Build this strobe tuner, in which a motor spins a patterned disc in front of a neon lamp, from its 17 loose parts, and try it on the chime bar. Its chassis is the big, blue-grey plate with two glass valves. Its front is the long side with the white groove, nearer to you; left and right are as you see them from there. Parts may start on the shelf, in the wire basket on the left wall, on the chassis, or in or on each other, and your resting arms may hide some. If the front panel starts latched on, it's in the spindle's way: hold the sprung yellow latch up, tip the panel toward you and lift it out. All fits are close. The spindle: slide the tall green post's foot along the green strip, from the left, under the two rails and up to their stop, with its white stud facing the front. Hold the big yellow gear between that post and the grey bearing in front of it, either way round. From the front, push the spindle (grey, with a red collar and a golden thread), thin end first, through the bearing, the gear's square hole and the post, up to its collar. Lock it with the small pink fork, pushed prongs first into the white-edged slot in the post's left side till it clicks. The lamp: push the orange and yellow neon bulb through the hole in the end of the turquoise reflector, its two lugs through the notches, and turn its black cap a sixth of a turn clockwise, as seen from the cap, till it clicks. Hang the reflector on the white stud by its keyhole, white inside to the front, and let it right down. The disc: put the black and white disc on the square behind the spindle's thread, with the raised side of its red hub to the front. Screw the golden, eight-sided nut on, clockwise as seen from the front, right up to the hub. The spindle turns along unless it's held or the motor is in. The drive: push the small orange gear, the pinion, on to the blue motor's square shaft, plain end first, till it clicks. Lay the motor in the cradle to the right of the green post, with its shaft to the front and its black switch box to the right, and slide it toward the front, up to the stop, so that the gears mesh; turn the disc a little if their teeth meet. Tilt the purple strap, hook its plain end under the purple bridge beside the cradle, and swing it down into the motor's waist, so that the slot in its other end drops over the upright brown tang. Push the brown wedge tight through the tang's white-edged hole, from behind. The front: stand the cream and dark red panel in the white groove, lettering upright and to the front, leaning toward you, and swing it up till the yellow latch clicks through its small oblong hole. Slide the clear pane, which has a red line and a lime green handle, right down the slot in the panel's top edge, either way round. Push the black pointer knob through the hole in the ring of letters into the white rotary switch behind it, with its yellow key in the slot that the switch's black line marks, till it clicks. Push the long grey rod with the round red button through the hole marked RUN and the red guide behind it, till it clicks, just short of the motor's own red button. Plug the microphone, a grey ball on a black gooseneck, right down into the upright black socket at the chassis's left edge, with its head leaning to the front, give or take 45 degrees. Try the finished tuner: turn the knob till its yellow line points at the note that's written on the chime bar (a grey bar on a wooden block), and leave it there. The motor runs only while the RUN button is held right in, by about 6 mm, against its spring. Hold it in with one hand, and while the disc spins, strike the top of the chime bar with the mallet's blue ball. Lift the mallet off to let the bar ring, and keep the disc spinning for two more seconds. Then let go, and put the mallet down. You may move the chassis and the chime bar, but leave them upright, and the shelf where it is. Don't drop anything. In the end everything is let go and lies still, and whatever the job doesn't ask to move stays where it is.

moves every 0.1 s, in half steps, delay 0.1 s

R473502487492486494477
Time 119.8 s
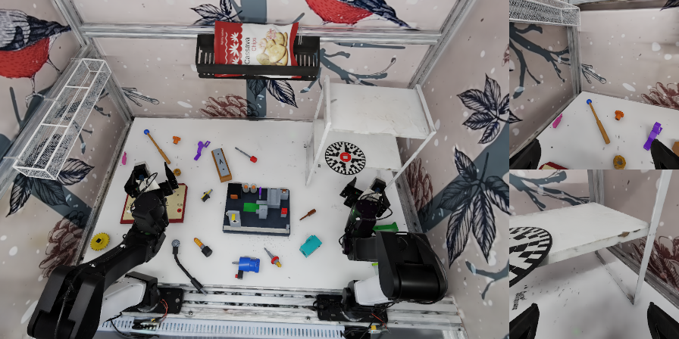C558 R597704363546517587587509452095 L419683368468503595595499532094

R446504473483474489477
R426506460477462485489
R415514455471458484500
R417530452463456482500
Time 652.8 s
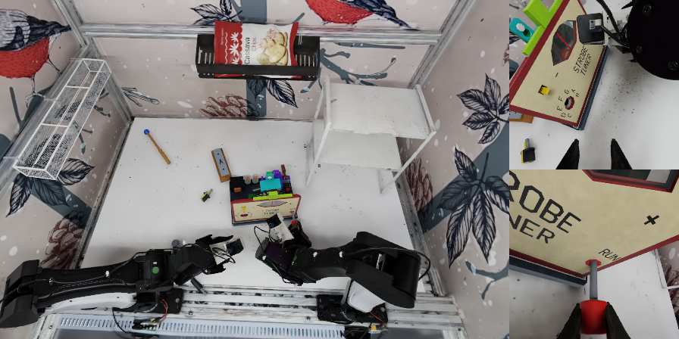C558 R536722337525541588574434510021 L485702315563553557539542418026

R496500508
R496498506
R496498504
R496498502
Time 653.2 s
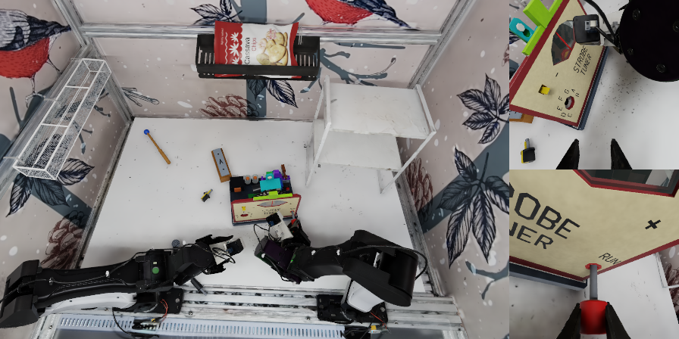C558 R536722338526541587574434510021 L485702315563553557539542418026

hold
hold
hold
hold
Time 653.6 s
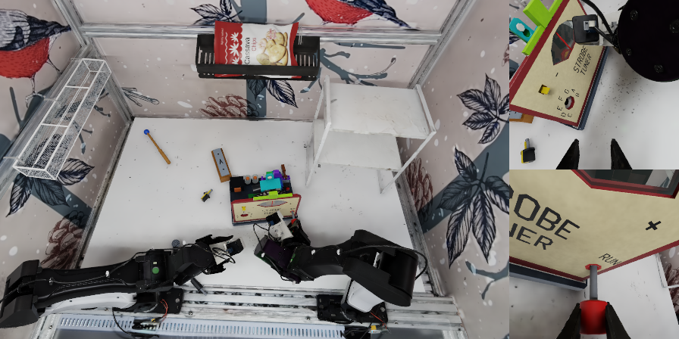C558 R536722338526542587574434510021 L485702315563553557539542418026

R496500504
R494498506
R493498510
R493498512500498502490
R491498517
R489496517
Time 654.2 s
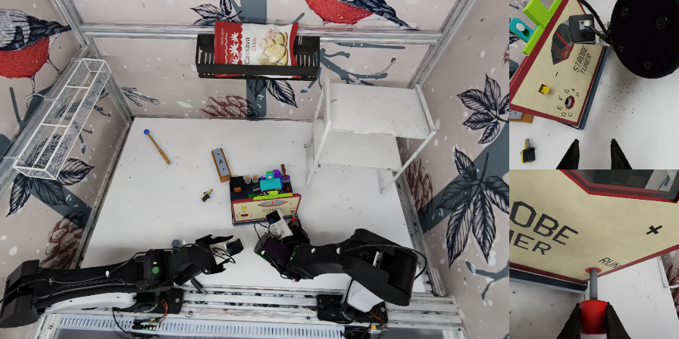C558 R536722339526542587576435509022 L485702315563553557539542418026

R491496519
R491496519
R491496519
R491496519
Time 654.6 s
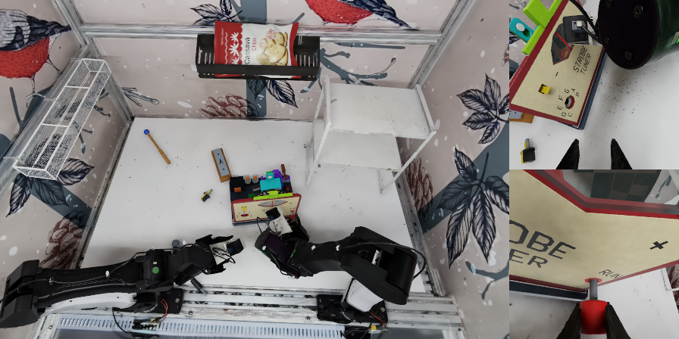C558 R536722342526543587576435509022 L485702315563553557539542418026

R493496514
R495498510
R496498506
R496498504
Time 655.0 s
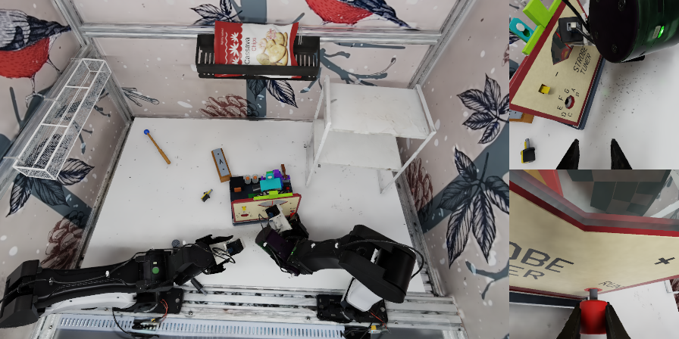C558 R535722344526543587576436509022 L485702315563553557539542418026

R496498502
R496498500
R496498500
R496498500
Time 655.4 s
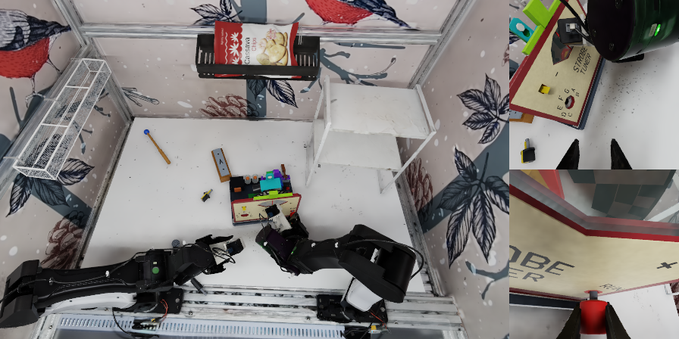C558 R535722344526543587575435510022 L485702315563553557539542418026

R496498500
R496498500
R496498498
hold
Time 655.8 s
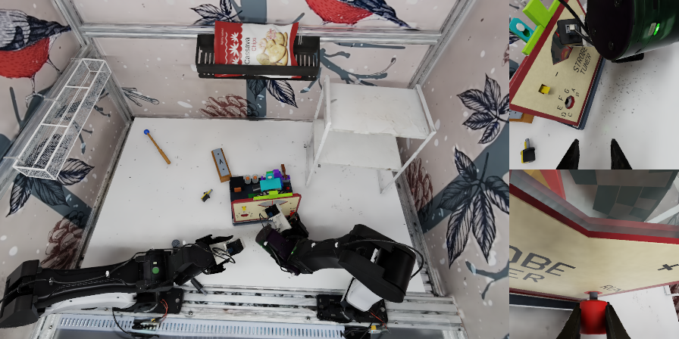C558 R535722344526543587575434510022 L485702315563553557539542418026

hold
hold
R500500500 L490504499490488499492
R500500498500500500490 L480508497480476499492
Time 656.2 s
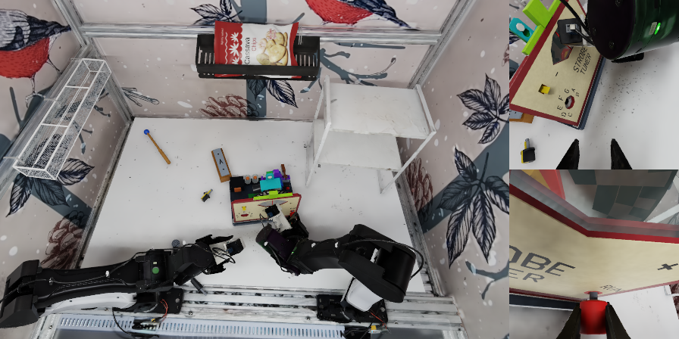C558 R535722344525542587575435510022 L485703315562553557540541418023

R500500498500500500518 L470510498472464498500
R500500498498500500518 L466506500468458498500
R497494486498500498515 L460508502466452498500
R496492470496498494500 L456512502466450500500
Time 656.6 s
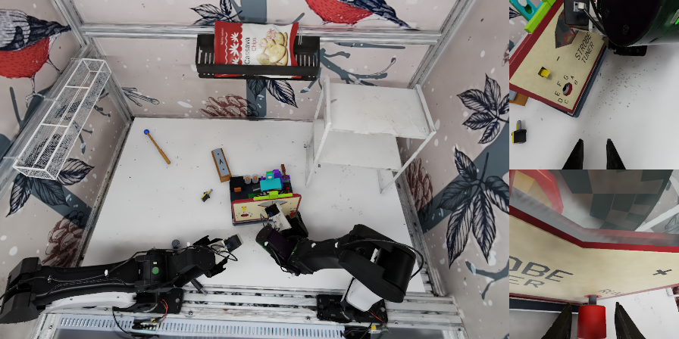C558 R535722344525542588576436509038 L482703314556559558551531420019

R494488460496498494500 L452514503466450502500
R500486456496500494500 L448514503466450502500
R510492467496502492500 L448514501466450504500
R519500477493504490500 L448514499466450504500
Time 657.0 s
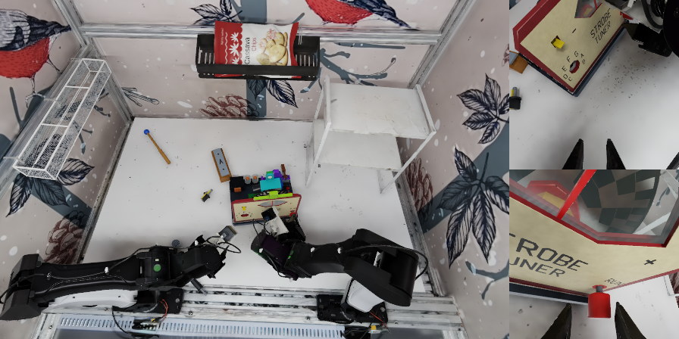C558 R531719340522541588577437510038 L478704313544568558568517428019

R529474486490498499500 L450514501468454506500
R531446488484492507500 L450512501470456506500
R532428490483486515500 L454512497472462506500
R540440492473478516500 L456514492470462504500
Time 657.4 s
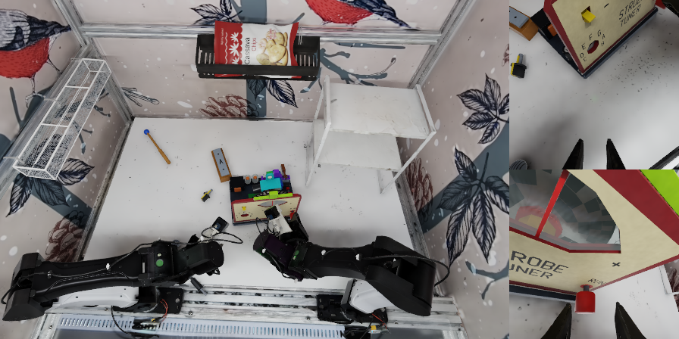C558 R532711339518541589582444509038 L473704314533576556582507443019

R540462492465470514500 L453514491466460504500
R538476494461462514500 L449514491464456504500
R528482494459454518500 L449514489462456504500
R516488497459450522500 L449516485462456506500
